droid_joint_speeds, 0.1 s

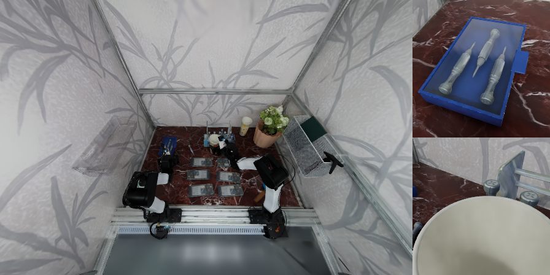R joints 31 112 54 44 -2 -1, 451 -15 140, 80 55 -23, 57 -82 1, 94. L joints -3 88 21 40 -19 -6, 370 339 80, 85 28 -44, 29 -96 -5, 94. Camera -111 53 895, 63 1 -77, 1 -100 0

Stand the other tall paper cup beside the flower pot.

[0.00, 0.11, 0.14, 0.02, 0.00, -0.01, 0.00, 0.00, 0.00, 0.00, 0.00, 0.00, 0.00, 0.00]
